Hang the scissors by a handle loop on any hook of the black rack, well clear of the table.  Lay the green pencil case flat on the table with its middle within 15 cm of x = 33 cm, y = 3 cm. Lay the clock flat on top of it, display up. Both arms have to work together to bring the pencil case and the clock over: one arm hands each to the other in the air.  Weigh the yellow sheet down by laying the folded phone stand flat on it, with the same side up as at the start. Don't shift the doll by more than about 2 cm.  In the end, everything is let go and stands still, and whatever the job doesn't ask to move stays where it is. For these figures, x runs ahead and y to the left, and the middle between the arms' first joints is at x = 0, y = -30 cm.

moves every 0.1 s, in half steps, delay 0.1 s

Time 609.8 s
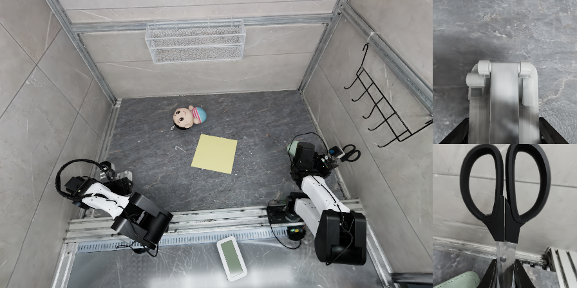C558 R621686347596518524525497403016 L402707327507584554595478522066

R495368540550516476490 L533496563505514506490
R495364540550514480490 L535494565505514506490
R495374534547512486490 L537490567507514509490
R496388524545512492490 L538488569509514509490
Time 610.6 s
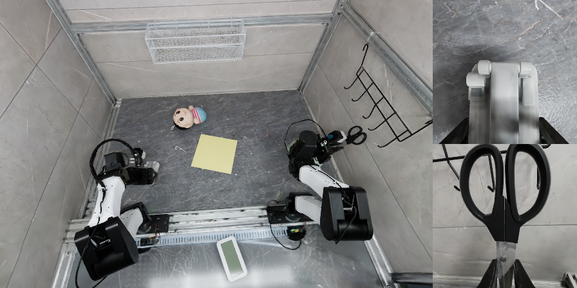C558 R620668355598501519519510402016 L425711341526585546597476489066

R500464504522502500490 L548476576517508509490
R498466504520502500490 L552472580519508508490
R498470504518502499490 L555466587521508508490
R498476504514500501490 L559456593525508508490
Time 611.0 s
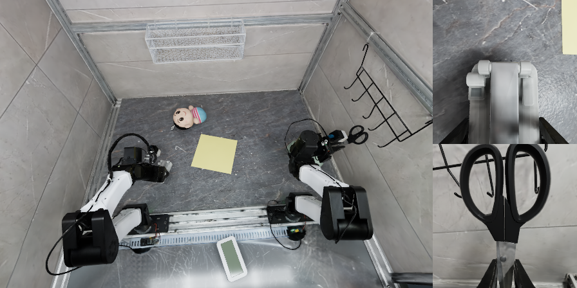C558 R620666355598500518518515403016 L437714344531587539594477476066

R500486504510500501490 L562450599529508508490
R500494502 L566450600532506507490
L568454598530506506490
L572456596530506504490
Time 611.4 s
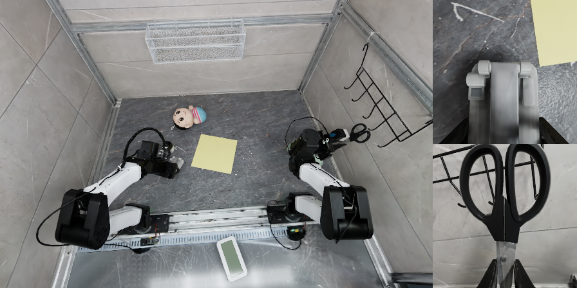C558 R620664355598499518518518403016 L449714350532588536591481464066

L576454599532504505490
L580454597532504503490
L584456597532504503490
L587458595532504503490
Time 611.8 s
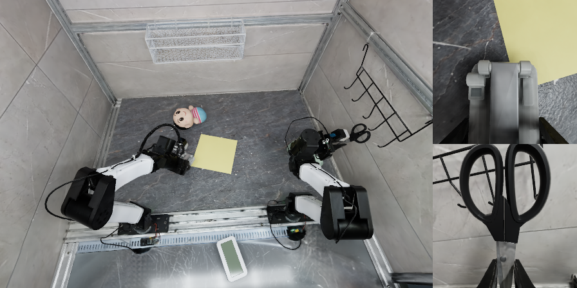C558 R620664355598499518518519403016 L459715355532588535588486455066

L589460594532504501490
L591460592532504501490
L591460592532504499490
L587460587530504496490
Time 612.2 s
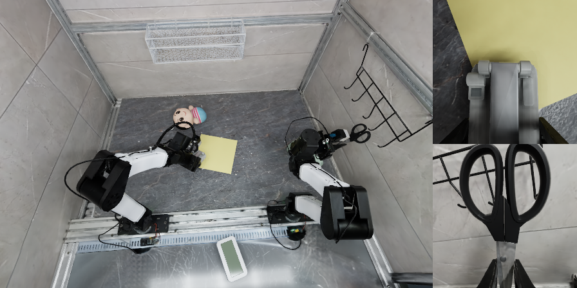C558 R620664355598499518518520404016 L472716361531588535584491447066

L570458578529500494490
L562458573529498494490
L557456567527498494490
L557458565527498494490
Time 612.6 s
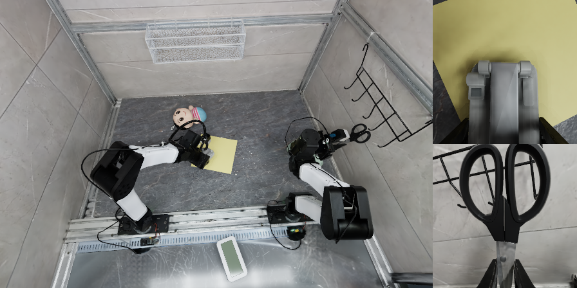C558 R620663355598499518518520404016 L482717366532588536581495441066

L553456563525498492490
L547456560525498492490
L539456557523496492490
L538454555525496492490
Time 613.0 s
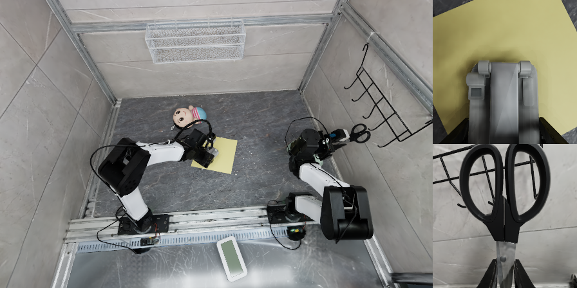C558 R620664355598499518518519403016 L486718368532588536579496439066

L538454555525496492490
L540456555525498492490
L544456556523498492490
L540454555523498492490
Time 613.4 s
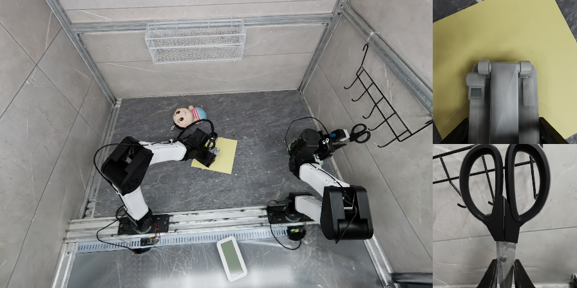C558 R620664355598499518518519403016 L488718369532587536579497438066

L534452551523496490490
L526454548523496492490
L524456546523494492490
L524456546523494492490
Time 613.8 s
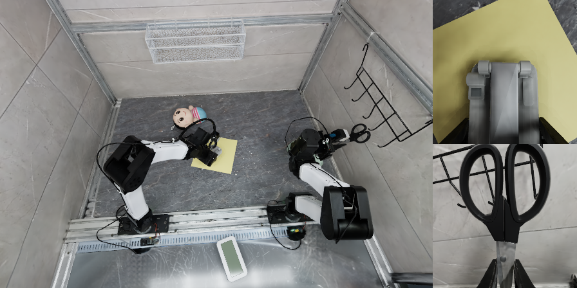C558 R620664355598499518518519403016 L489718370533587537578497438066

L524456546521494492490
L523458542519496491490
L516468531515496493490
L507484517508496495490
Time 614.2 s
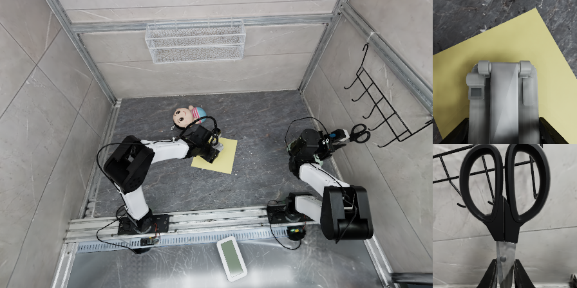C558 R620664355598499518518519403016 L492713375535583544579500439066

L502496504
hold
L498502496
L498502496
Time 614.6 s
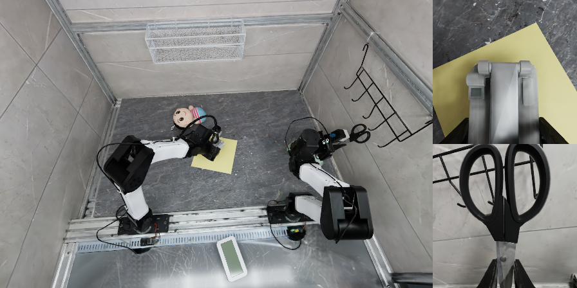C558 R620664355598499518518519403016 L492712376535582546580500439066

L498502496
L498502496
L498502496
L498502496
L498502496
L498502496
R508508505 L498506496
R515514509 L500510496
R529524516 L502516496
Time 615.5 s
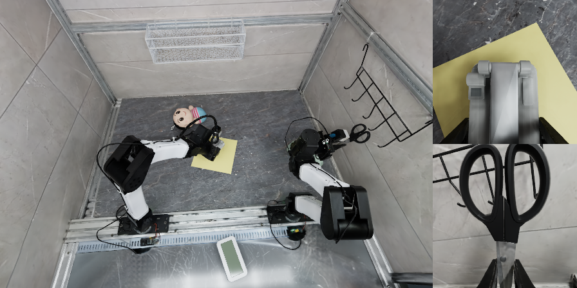C558 R620665355598499518518518403016 L492713376535582546580500440066

R536528521 L506520498
R536526523 L506522500
R522512520508496501490 L504522500
R521504518510494499490 L504526500
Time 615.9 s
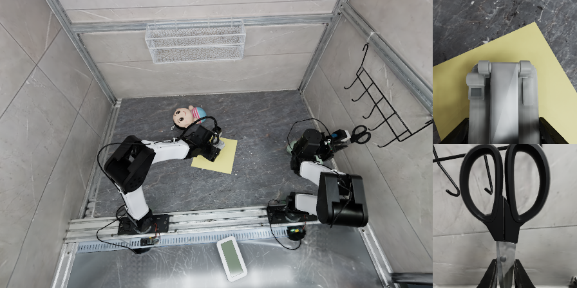C558 R626670358599501517517513402016 L493714376535581546580500440066

R521500516512496499490 L504526500
R523502514510498499490 L504528500
R519502514508498499490 L502526500
R517498511510498499490 L500524500
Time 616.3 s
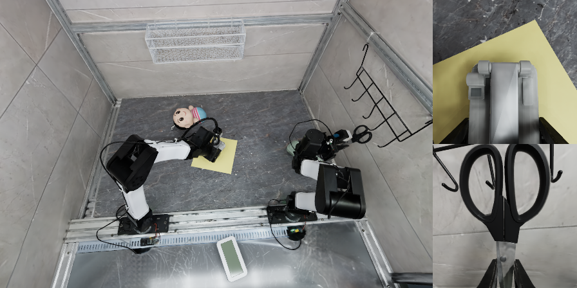C558 R629672359598501518518514403016 L494715376536581546580499440066

R515494509510498499490 L500520500
R515494507510498499490 L500522500
R517492509510498499490 L502524500
R515494509510500499490 L500524500
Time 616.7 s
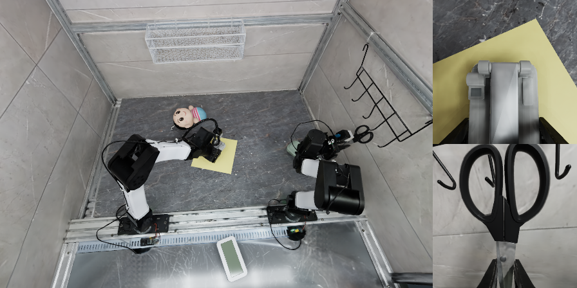C558 R630672360598501519518514403016 L494716376536581546580499440066

R511492509510500499490 L500520498
R507488509510500499490 L498516498
R505484506512500499490 L498514500
R506484504512500499490 L498514500
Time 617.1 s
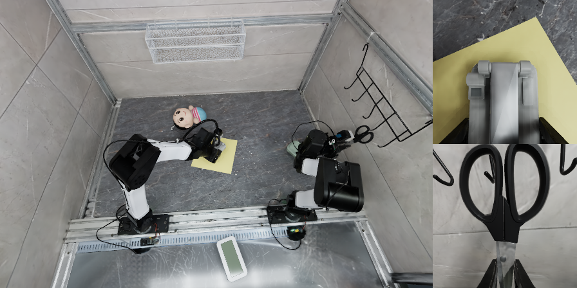C558 R631674360598501519519514403016 L494717376536581546580499439066

R506484504512500499490 L498514500
R506486504510500499490 L498514500
R504486504508500499490 L498510498
R502490504 L498504500
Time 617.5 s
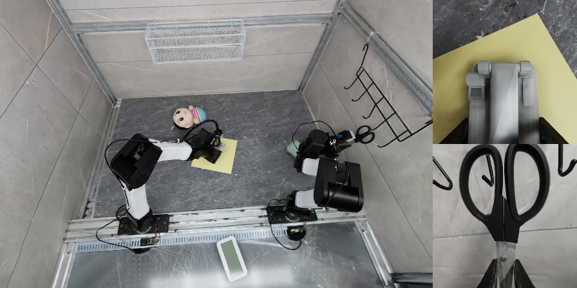C558 R632673360598500519518517403016 L494719376535582546580499439066

R500496502
hold
hold
hold
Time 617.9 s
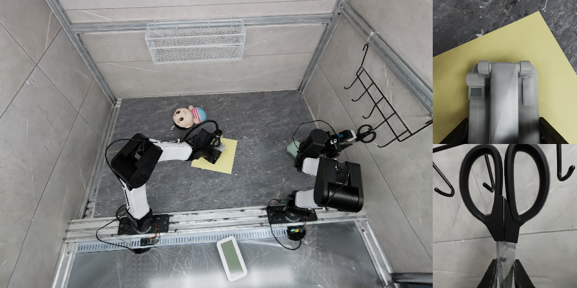C558 R632672361598499519518519404016 L494719376535582546580500440066

R504502502
R508502503
R518504503 L500502500
R524506506
R527506508 L500504500
R527504510 L500506500
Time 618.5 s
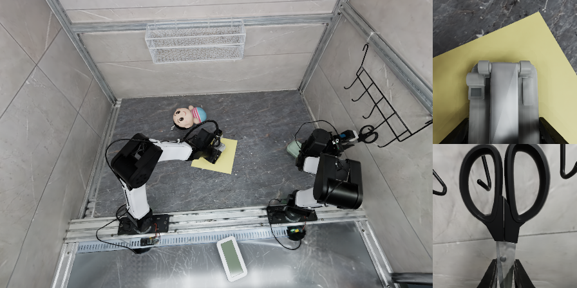C558 R636673361599500517517517403016 L494719376535582546580500440066

R521502510 L500510498
R515500509 L498510498
R505506510 L498510498
R499512512 L500508500
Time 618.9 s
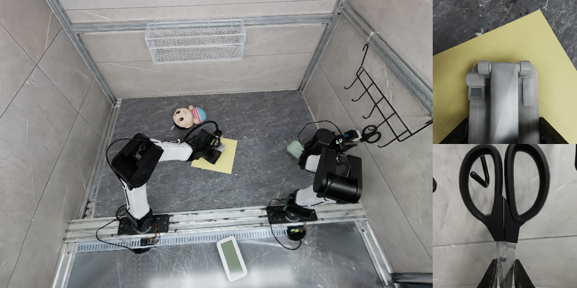C558 R639674362598500518518517403016 L494720376535582546580500440066

R495510508 L500506500
R496508506 L500504500
R494506503 L500504500
R492512503
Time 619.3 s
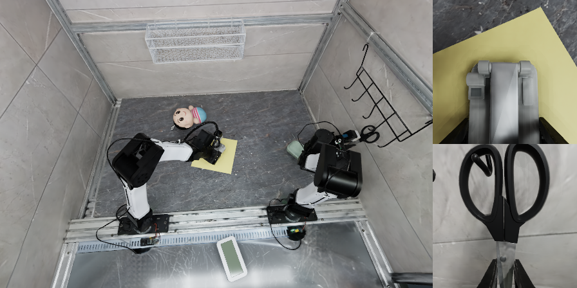C558 R639676363598500518518518403016 L494720376535582546580500440066

R492512503
R492510499
R492512499 L500504500
R492512499
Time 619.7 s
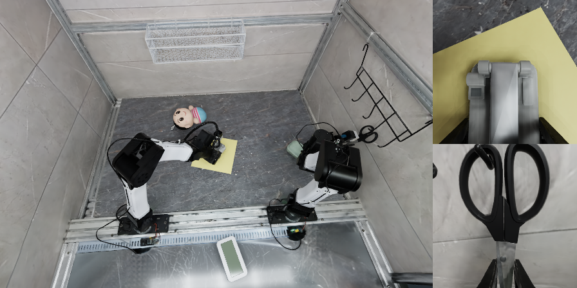C558 R639677364598499518518519404016 L494721376535582546580500440066

R492510499
R492510499
R492510499
R494510498
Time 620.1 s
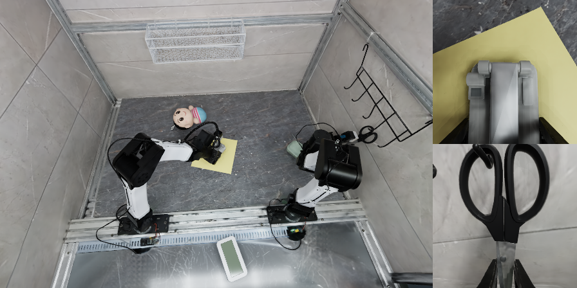C558 R639677364598499518518520404016 L494721376535582546580500440066

R494510498
R494510498
R494510498
R496510498
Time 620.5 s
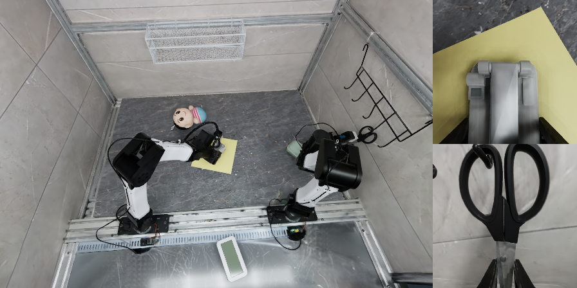C558 R638677364598499517517521404016 L494721376535582546580500440066

R498508498
R498508498
R498508498
R498508498
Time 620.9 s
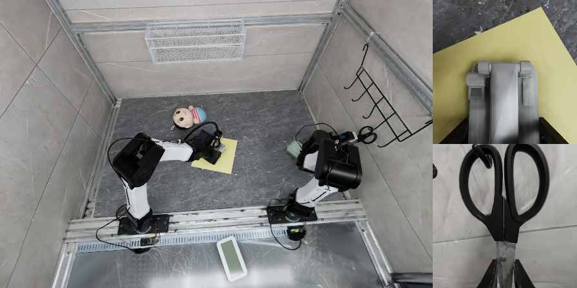C558 R638677364598499518518521404016 L494721376535582546580500440066

R498508498
R498508500
R498508500
R500508500
R500508500
R500508500
R500508500496500502535 L498502498500500502518
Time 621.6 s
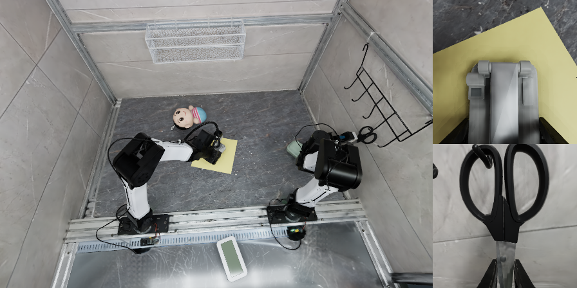C558 R638677364598499518518521404016 L494721376535582546580500440066

R500508500496500502535 L498502498500500502518
R500504500498500502527 L498502498500502502516
R506484502508502499500
R506478502512502497500
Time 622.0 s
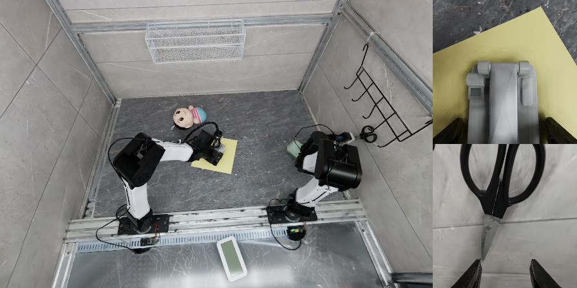C558 R637681364598502519519514403050 L494721376535582546580500440082

R506476502512502497500
R494476502512502497500 L498486498
R480478498512502497500 L498474498
R459482491510502497500 L499446490500498500500
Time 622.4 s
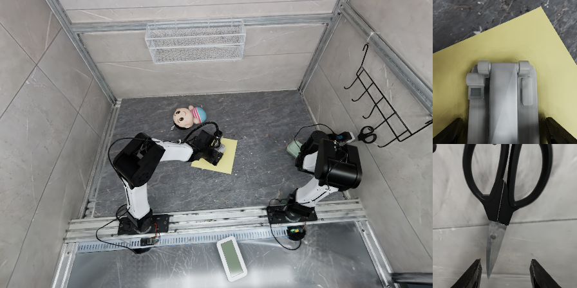C558 R636681364598502520519514403050 L494721376535582546580500440082

R441484483508502497500 L500416480502498498500
R452490476506506498500 L501412482
R466498475500504500500 L506400474511494493500
R478502478492502499500 L505404464513490491500
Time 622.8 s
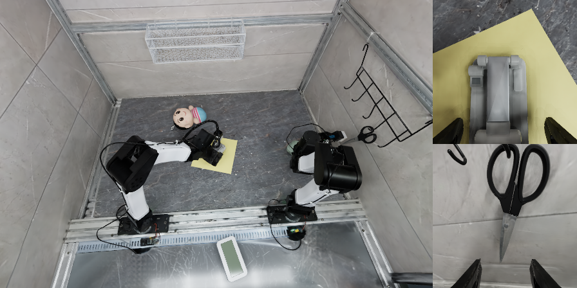C558 R628679365597500522522518404050 L494713372535582546579501439082

R475510484486498501500 L502404450513488491500
R481512488486498501500 L495430459509488493500
R487518493478494500500 L487436459509486493506
R492522495472490500500 L486438455511484493506
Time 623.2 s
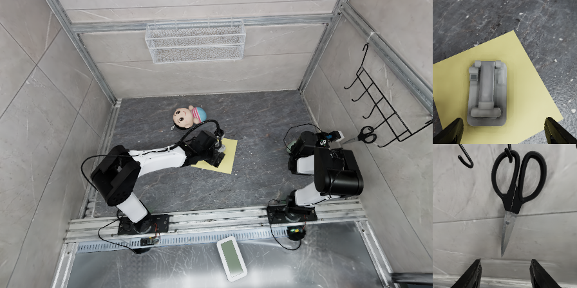C558 R625678365597501525525515404050 L496702366537577552581501441085

R492526501468484501500 L485428441513486493500
R492522503472486502500 L489432457511488491500
R491526507470484502506 L487430463513486489500
R489530507468482501506 L483434459513484491500
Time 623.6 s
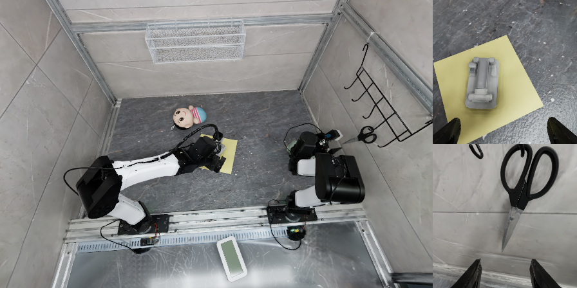C558 R624680365595504531531506405052 L496693358539572558583501444088

R489532509464478503500 L483430442513484491500
R492526505472484502500 L485440459511486491500
R489532507466480503500 L478446470511484491500
R487538513459474505500 L476456474508484495500
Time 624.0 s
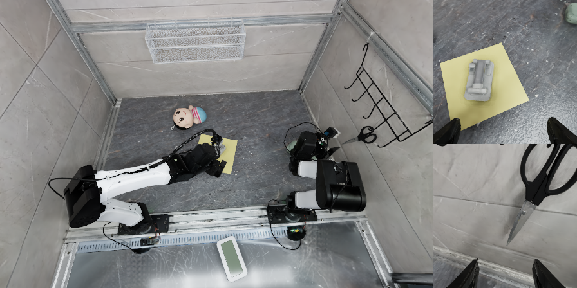C558 R622682368591510539540495408055 L497685350540566563584500446088

R485538515453470506506 L478468480506488497500
R485538517451466506506 L483474487504492496500
R482538521449466506505 L482482501502490496500
R480536522449464508500 L484488503502492498500
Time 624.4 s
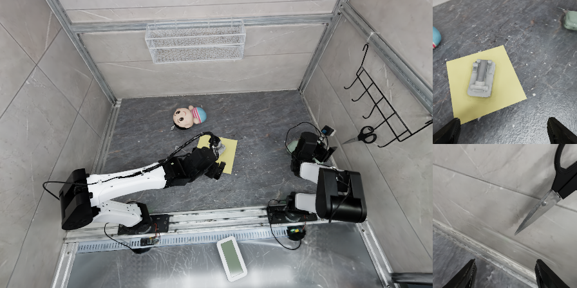C558 R621687369584522549553478418062 L496682347539565565586501448088

R478532522449464508500 L486488501502494498500
R476532520451464508500 L488486501
R475532516451464508505 L490488501
R475534512451462510505 L494490500
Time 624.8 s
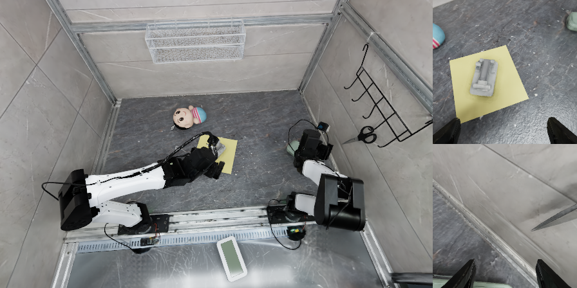C558 R618691373574538556567464435065 L494681347538564567587501450088

R475528510453462510505 L498494500
R475526510453462510500
R473524510453462510500
R471526508453462510500
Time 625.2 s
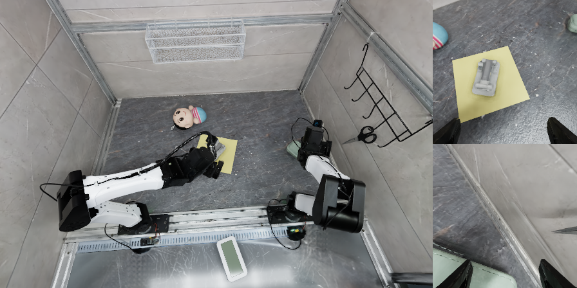C558 R615694375562554558579456457069 L494681347537564567587501451088

R472530504453462512506
R472534500451462512506
R472532498453462512505
R472530498453462512500
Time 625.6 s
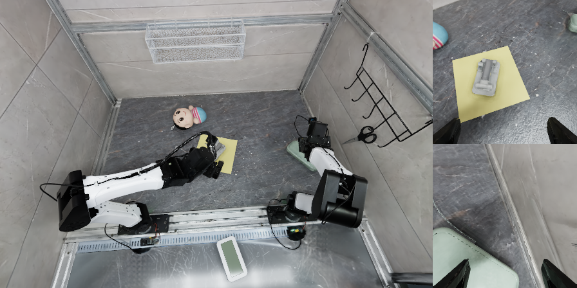C558 R612697377548569554587454481075 L494681347537564567587501451088

R472530496453462514500
R472530494453460514500
R471528492455460514505
R469528487455460516505
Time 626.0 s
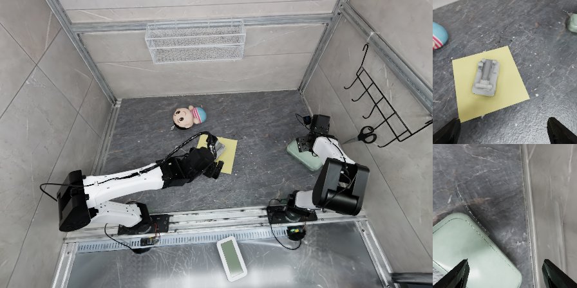C558 R609700378534582545591459506078 L494681347537564567587501451088

R469528485455460516505
R471528486455460516500
R471528482453460516500
R472528480453460516500
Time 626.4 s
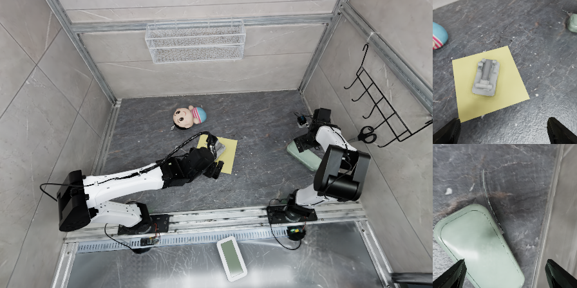C558 R606703379521592533590468530083 L494681347537564567587501451088

R472528476452460518506
R472526474455462516506
R476522472463470515500
R476520470465472513500
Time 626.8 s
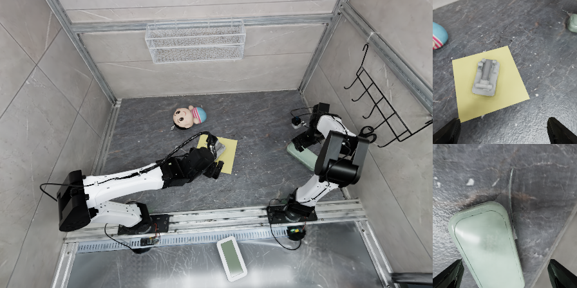C558 R603706380511598519585481549088 L494681347537564567587501451088

R476520470465472515500
R478518474467474515500
R478518472469476514500
R478516470471478512500
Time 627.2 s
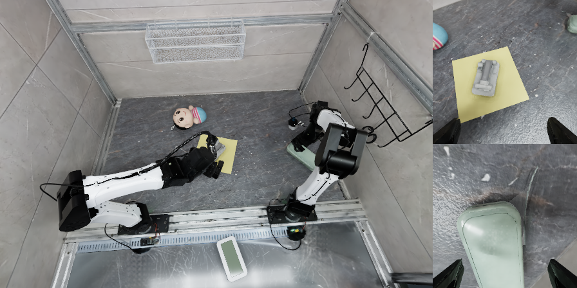C558 R602708380505599509580491560088 L494680347538564567587500451088

R482510470475484510500
R484508475481488509500
R484506473485492507500
R484504475487494507500
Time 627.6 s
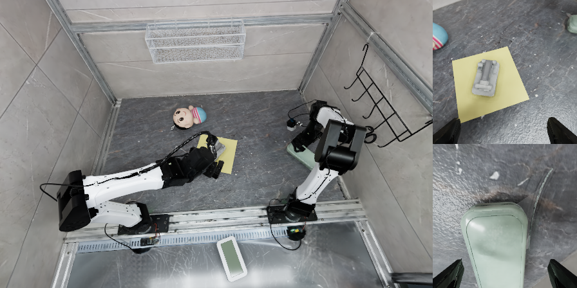C558 R602709380504600504577494564088 L494680347538564567587500451088

R486506477487496507500
R486504477487496507500
R488504479490496505500
R491504485492498503500
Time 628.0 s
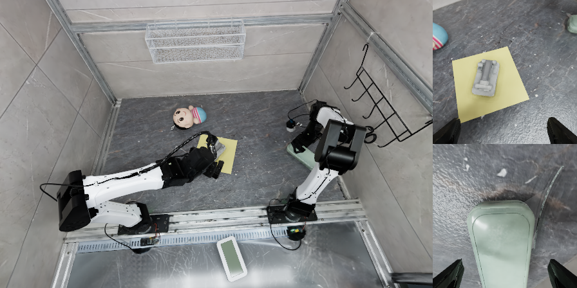C558 R601709378502600501576498565088 L494680347538564567587500451088

R495502494
R498502496
hold
hold
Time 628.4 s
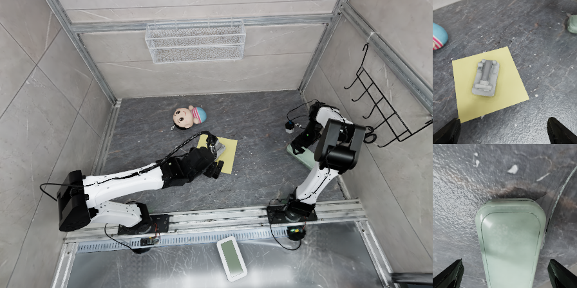C558 R600710377501600498575501566088 L494680347538564567587500451088

hold
R497500508
R495502516502498500500
R488510525
R486520529500496500500
R488530523
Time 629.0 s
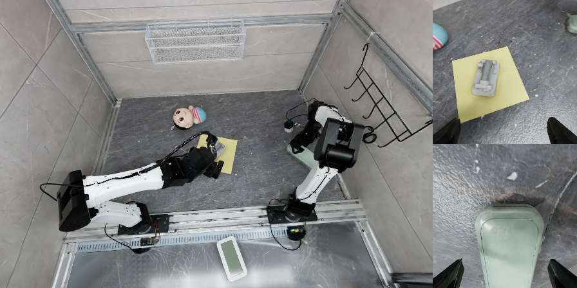C558 R599710379500600498574501567088 L494680347538564567587500451088

R495534518
R501530512
R501528508
R500532500
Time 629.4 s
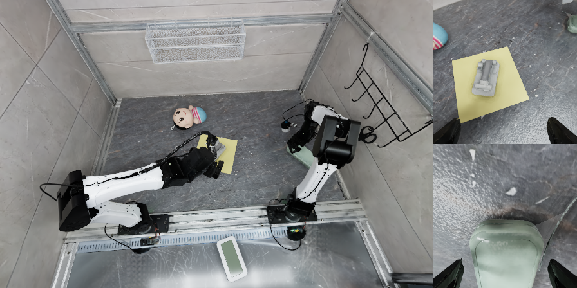C558 R598714382501600499573500569088 L494680347538564567587500451088

R498532496
R498532496
R498526496
R498524498
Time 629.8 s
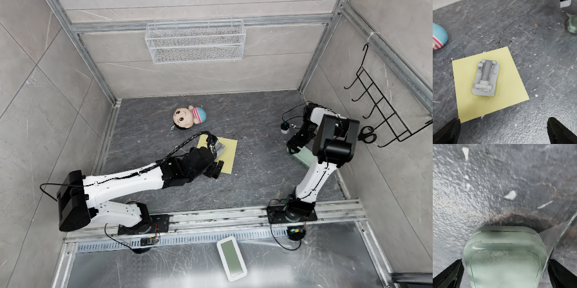C558 R598717382501600499573500569088 L494680347538564567587500451088

R498524496
R498520496
R498518494
R498514494
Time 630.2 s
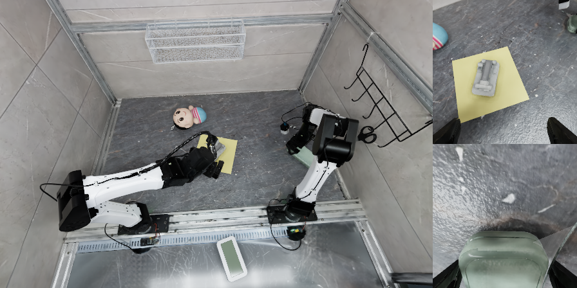C558 R598719382501600499573500569088 L494680347538564567587500451088

R499514492
R499514492
R497514492
R498510494
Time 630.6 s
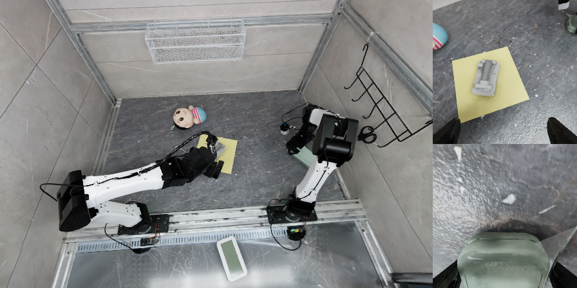C558 R598719382501600499573500568088 L494680347538564567587500451088

R500506498
R500502500
hold
R500500498500500500460
